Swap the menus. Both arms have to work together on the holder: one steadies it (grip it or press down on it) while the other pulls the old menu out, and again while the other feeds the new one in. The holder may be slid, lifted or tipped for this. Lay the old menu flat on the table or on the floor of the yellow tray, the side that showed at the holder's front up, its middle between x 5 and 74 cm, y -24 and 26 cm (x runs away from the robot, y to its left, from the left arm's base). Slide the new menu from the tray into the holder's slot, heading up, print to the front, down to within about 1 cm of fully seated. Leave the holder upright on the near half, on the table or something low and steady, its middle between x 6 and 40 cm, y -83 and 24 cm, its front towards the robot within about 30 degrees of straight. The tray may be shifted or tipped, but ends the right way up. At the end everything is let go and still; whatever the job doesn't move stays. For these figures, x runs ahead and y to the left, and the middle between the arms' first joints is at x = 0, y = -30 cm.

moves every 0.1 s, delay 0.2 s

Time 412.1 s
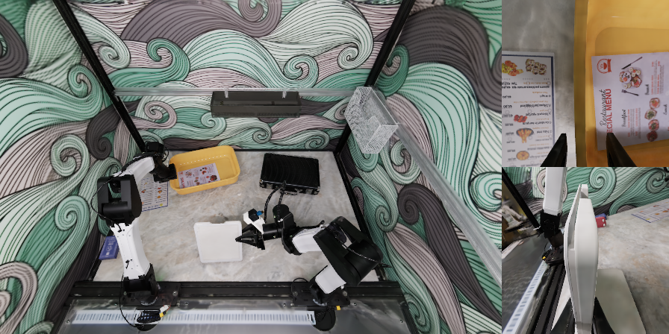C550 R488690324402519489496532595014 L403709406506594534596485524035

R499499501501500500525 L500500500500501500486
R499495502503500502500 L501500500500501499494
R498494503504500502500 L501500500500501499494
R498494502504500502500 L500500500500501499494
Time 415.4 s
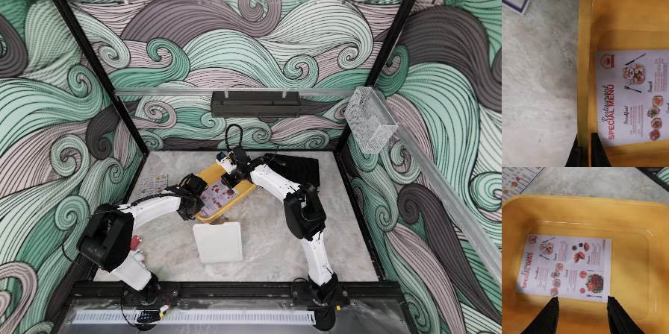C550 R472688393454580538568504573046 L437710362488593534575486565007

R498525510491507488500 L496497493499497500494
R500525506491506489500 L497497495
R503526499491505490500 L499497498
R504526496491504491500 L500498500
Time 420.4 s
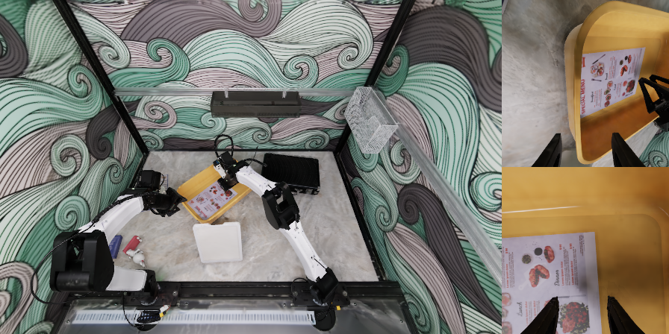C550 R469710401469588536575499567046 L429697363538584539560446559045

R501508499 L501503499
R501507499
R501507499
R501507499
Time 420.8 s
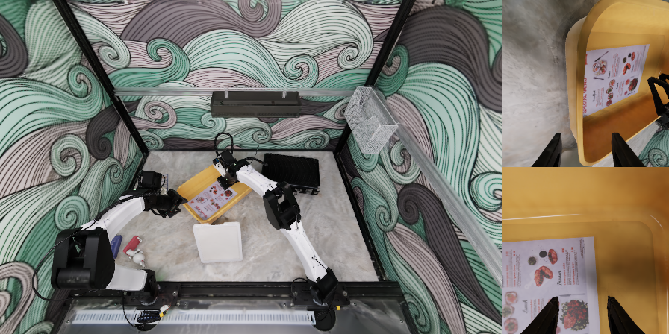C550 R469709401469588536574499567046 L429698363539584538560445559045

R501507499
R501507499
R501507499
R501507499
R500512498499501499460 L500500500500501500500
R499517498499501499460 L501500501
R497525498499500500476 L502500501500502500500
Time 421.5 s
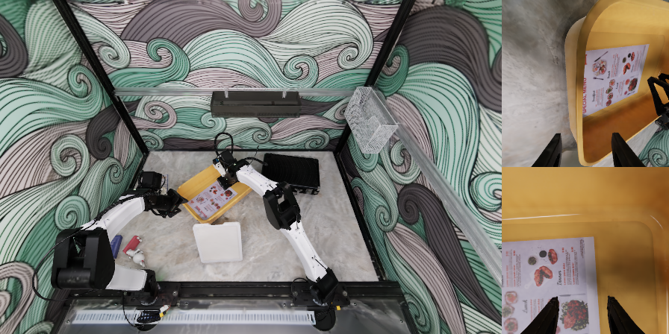C550 R469710401469588536574499567025 L429698363539584538560445559045

R494530499 L503499502500503500500
R493532500 L503498503500503500500
R493532500 L503497504501504500500
R494524501 L503495504502504500500
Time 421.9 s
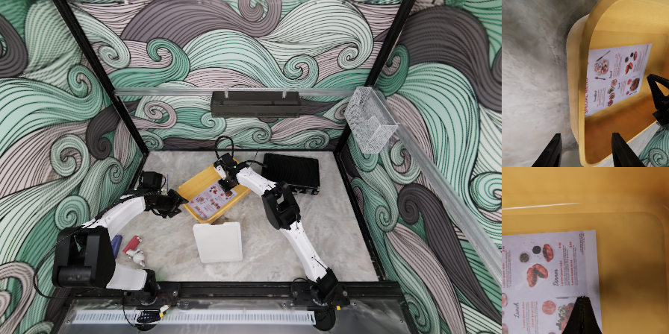C550 R469715400470589535574499567000 L430699363540584537560446559045

R494517502 L502493504502503500500
R497518499 L502492505503502500500
R498518497 L502492505502502500500
R500518495497501498500 L501492505
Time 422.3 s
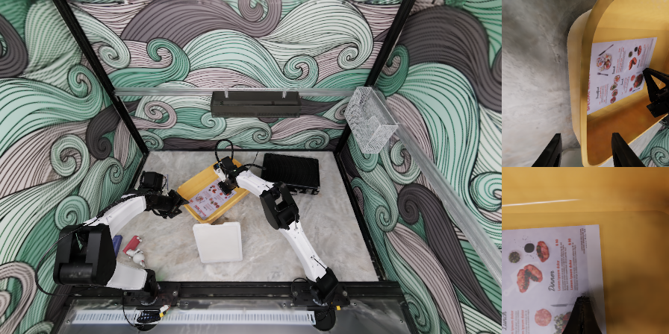C550 R468719402468587537574499567000 L430700362540584535561446559045

R500518494497501498500 L501493504
R498518491497501498500 L501496501
R496518488497501498500
R491518481496500498500
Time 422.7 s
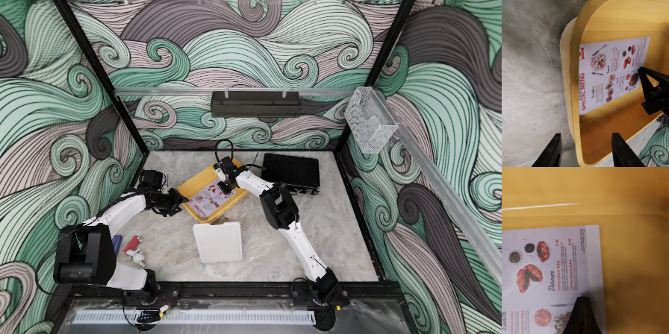C550 R467719402467587538574499567000 L430698364541584536562445557045

R488517474495500497500
R484517466494500497500
R483517460494500496500
R481515457493500496500
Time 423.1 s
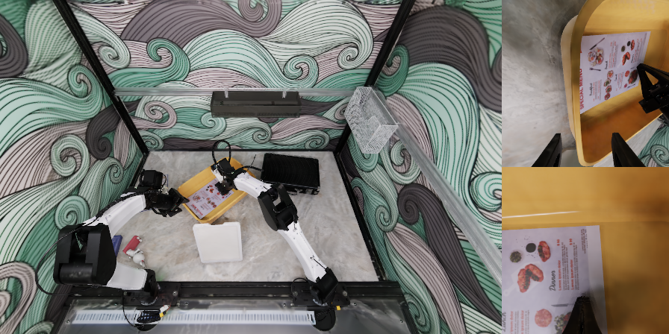C550 R463719400467585541575497566000 L430699363541584536562446557045

R482514456492500496500
R485513459492501495500
R489512463492501495500
R495511469492502495500
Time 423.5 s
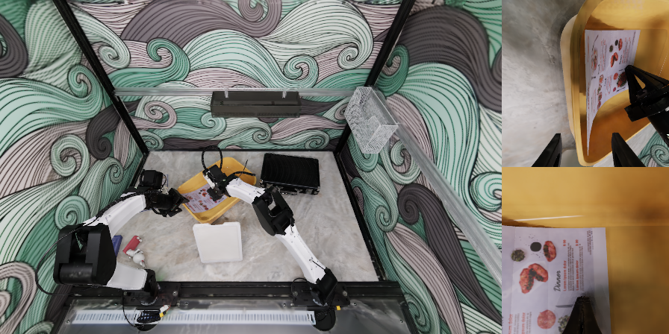C550 R453719392465584541574498568000 L430699363541584535562446557045

R498510473492501495500
R503510479493501495500
R506510482493501495500
R507510484493501495500
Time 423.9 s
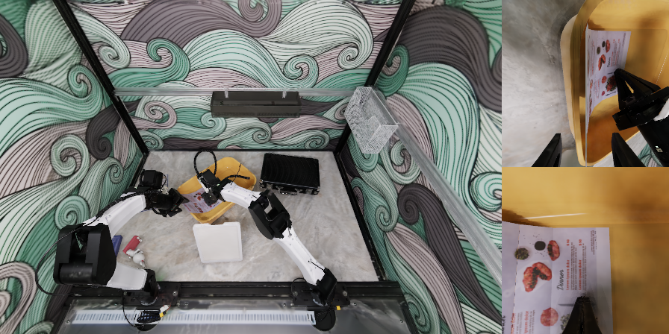C550 R450719387465584541574498567000 L430699363541584535562446557045

R508510485493500495500
R508510485493500495500
R507510485493500495500
R508510485494500495500
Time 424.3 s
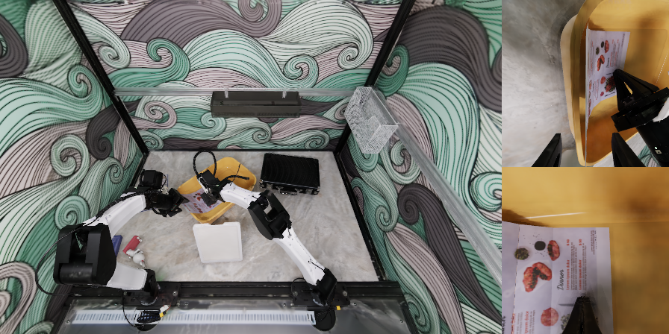C550 R449719387465584541575498566000 L430699363541584535562446557045

R508510486494499495500
R507510489495499495500
R508510490495500496500
R507510492496500496500
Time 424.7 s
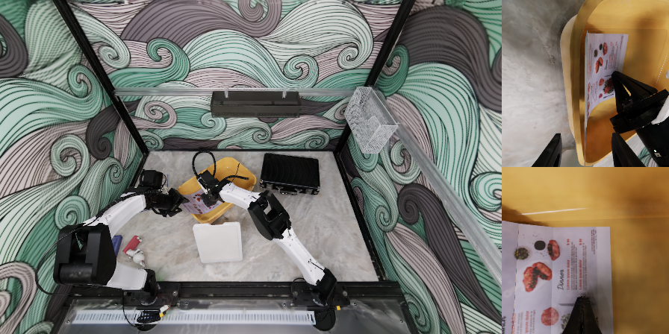C550 R450719385466585540575499566000 L430699363541584535562446557045

R506510493496500497500
R506509495497500497500
R505509496497500497500
R505509496497500498500
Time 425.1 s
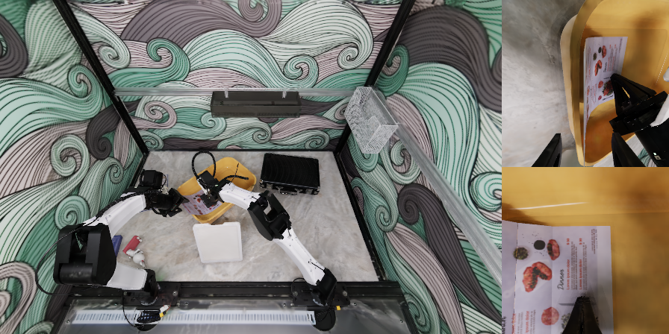C550 R450719384467586539575499566000 L430699363541584536562446557045

R505509496498500498500
R504509497
R504509497
R504509498
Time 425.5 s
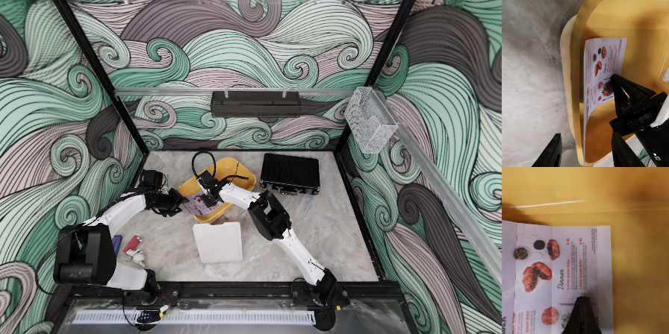C550 R450719384468587538575499566000 L430698363541584536562446557045

R504509498
R504509498
R504509498
R504509498
R504509498
R504509498
R504509498
R504509498 L500499501501500500460
R504509498 L500500501501500500460
R504509498 L500500501500500500476
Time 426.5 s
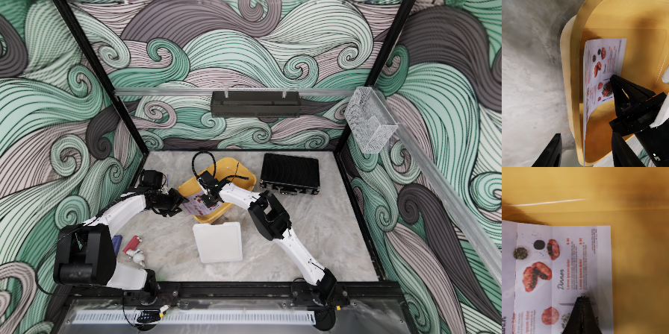C550 R450719384468587538575499566000 L430698363541584536562446557024

R504509498
R503509498
R503509498
R504509498
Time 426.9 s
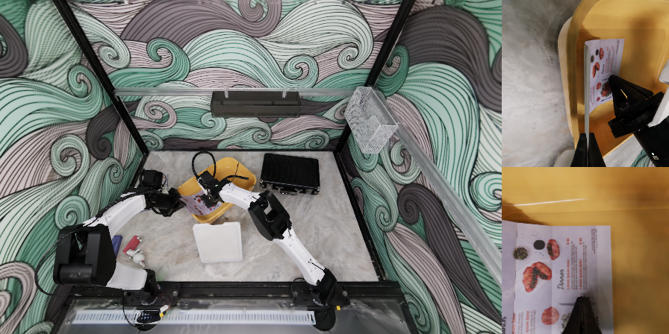C550 R450719384468587538575499566000 L431698364541583536562445556001

R504509498
R503509498
R503509498
R504509498
R504499499
R504489499 L500502499
R508468503500500499500 L498496498
R511446507502500501500 L497490497
R516426519507500506500 L495473496
R515407532513500512500 L495458495
R509401543519501517500 L499439498
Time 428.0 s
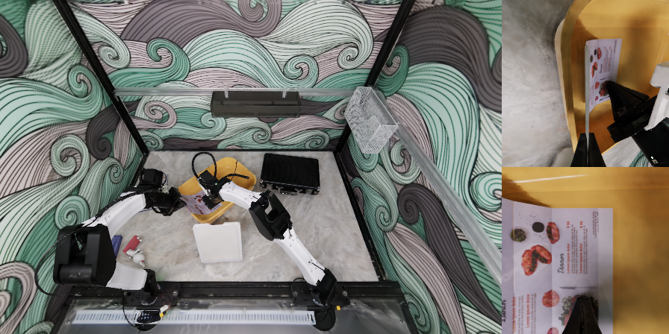C550 R456718378475593529574499567000 L431695364542584535562445556001

R504404546521501519500 L505429498499500501500
R494422538520500517500 L509431497496500501500
R487439531518499514500 L511438494493500502500
R483448527517499513500 L508462490490500502500
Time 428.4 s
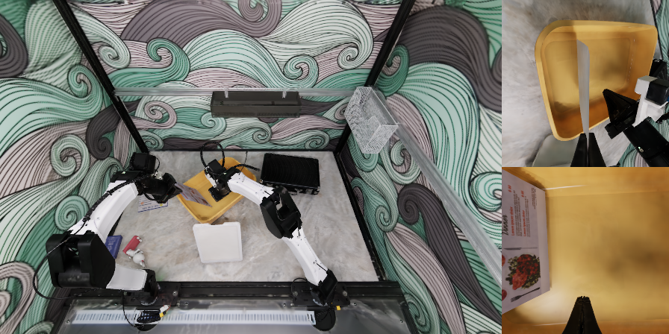C550 R464704384472590532576500566000 L431670369542580543562441552001

R482449526516499513500 L505482488488499503500
R482449526516499513500 L500501486488499503500
R483449527516499513500 L499508488491499502500
R483450526516500513500 L498510491493500502500
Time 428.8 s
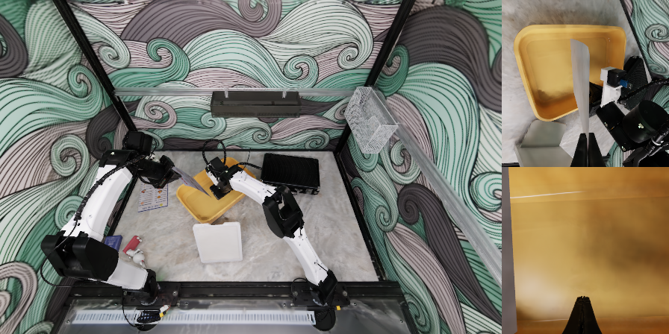C550 R464704384472590532575500566000 L434656370542581541562442553001

R482452524515500513500 L498508493496500502500
R484461521513500511500 L498507495497500502500
R489476517509501508500 L498506496497500502500
R494493511505501504500 L499506497
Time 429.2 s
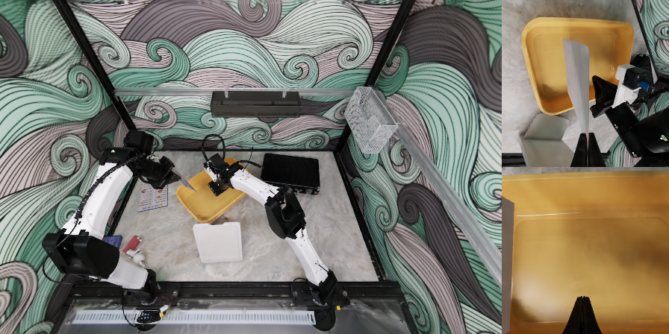C550 R460694387464584540574500568000 L434657368541584537562445556001

R499504506 L500505498
R500507503 L500504499
R501508501 L500503499
R502509500
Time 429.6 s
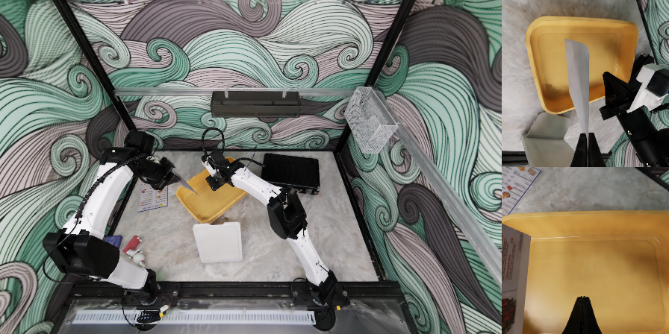C550 R458690390460580544574500567000 L434658368540585535562447557001

R502509499
R502509499
R502509499
R502509499
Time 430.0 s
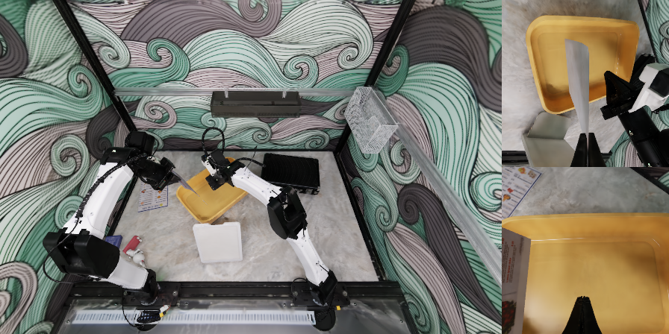C550 R458690390460580545574500567000 L434658368540585535562447557001

R502509499
R502509499
R502509499
R501508499
R501507499
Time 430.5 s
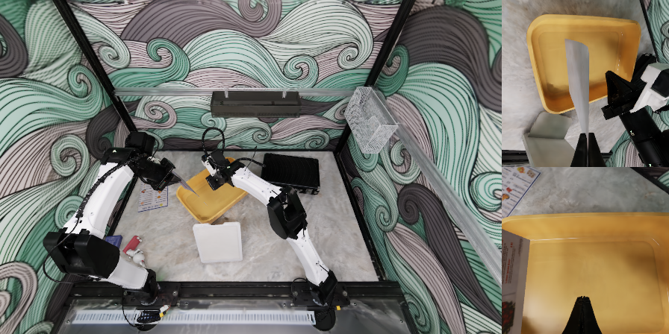C550 R459690390460580544574500567000 L434659367540585535563447558001

R500504499
hold
hold
hold
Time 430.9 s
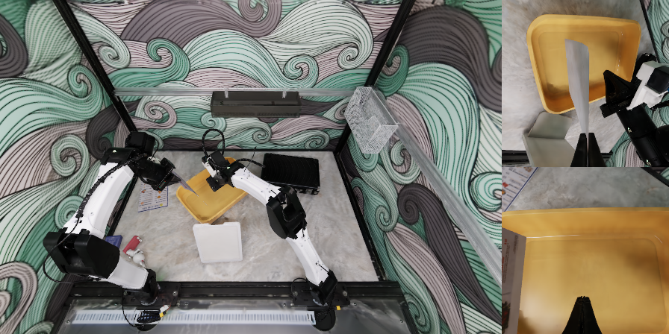C550 R459692390461581544574499567000 L434659367540585535563447557001

R504498497499499501540
R508497495499498502540
R516494489497495506531 L502496499504504501500
R522481486498492510507 L503493498507509502500
R526462479500488517500 L507486495514519504500
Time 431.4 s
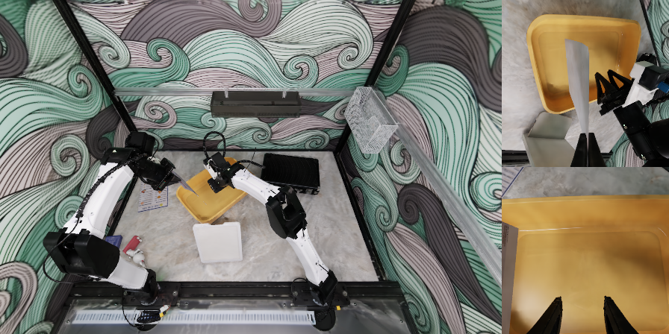C550 R463700388464585539574501567043 L434659367540585534563448557001

R526448476503486523500 L510477493520527506500
R526449467504483525500 L515467488529537508500
R525455461504481526500 L519461486535545510500
R524464453505480526500 L520458483539550513500
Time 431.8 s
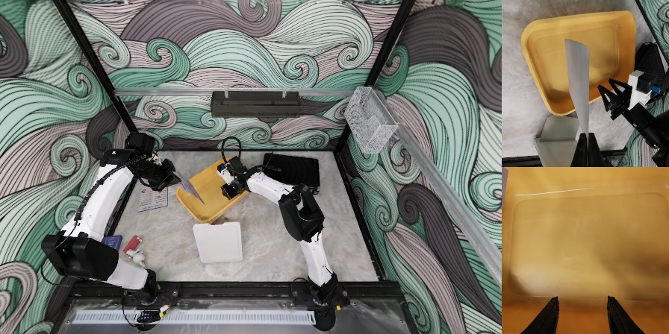C550 R478698380453583530570514571046 L435656365542583537577446535001

R525468448505480526500 L521458483542552514500
R523469443507479528500 L521460481544552516500
R520468441509479529500 L521459480545552516500
R516467436511476533500 L521460478547551517500
